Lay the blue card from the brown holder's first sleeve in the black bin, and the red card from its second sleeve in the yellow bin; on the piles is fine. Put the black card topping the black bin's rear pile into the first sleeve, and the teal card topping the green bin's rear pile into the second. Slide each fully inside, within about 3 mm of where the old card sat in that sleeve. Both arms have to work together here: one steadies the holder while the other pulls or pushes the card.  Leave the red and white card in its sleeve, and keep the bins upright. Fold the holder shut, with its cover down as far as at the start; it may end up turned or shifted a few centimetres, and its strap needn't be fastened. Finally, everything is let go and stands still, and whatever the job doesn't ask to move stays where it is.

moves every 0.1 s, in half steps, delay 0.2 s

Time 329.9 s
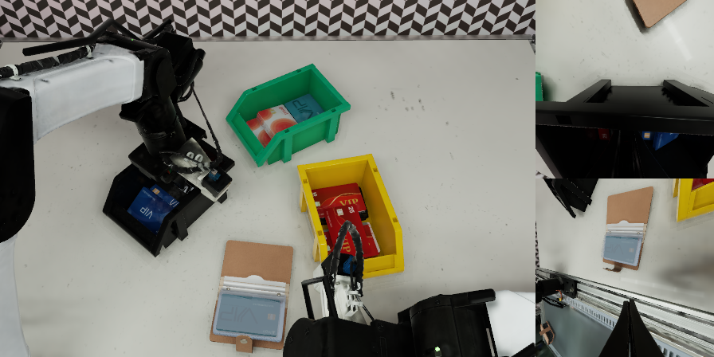C554 R502659296457584535590543507000 L460669367510599501434508425026

L493464498498498519514
L494480491496498515500
L493486489497498511500
L495484495500498508500
L498480500503498505500
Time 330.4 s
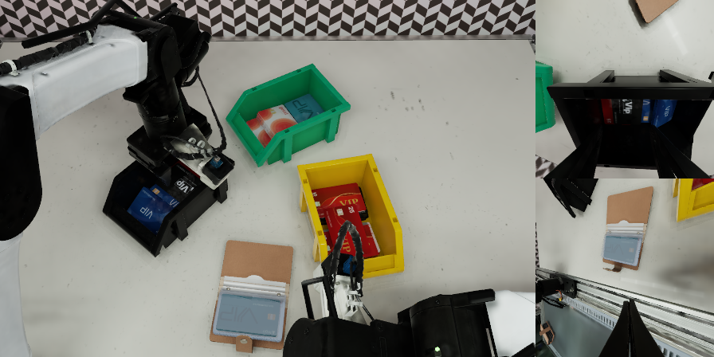C554 R502659296458584535590543507000 L459664368504600501434503425060

L500480502503498505500
L502482501
L502488500
L500494498
L498498499
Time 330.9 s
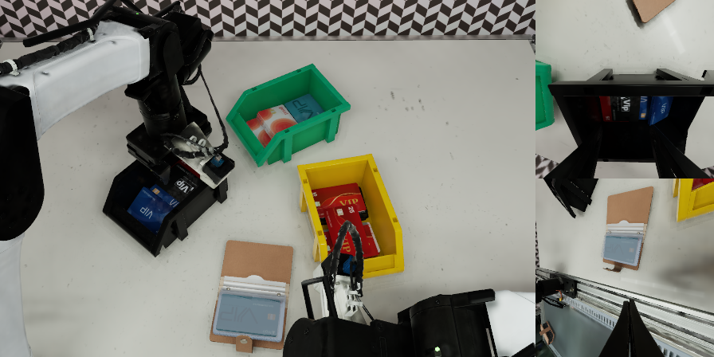C554 R502659296457584535590543507000 L459663368501600501434501424060

hold
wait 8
L503510503
L503522503
L505532503
L502542500
